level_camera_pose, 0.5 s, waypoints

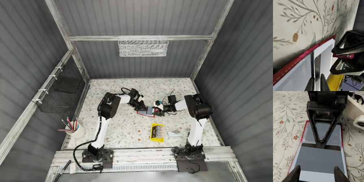R 138 852 487, -89 45 11, 12 0 99, 52. L 74 859 502, 81 56 -19, 55 -83 -10, 11. Camera 876, -1 77 64, 100 1 0
R534713372411545511512500599052 L518715375581556481555417490011

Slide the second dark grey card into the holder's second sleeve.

R536717371415551512514502599052 L513714376578559481558419491011
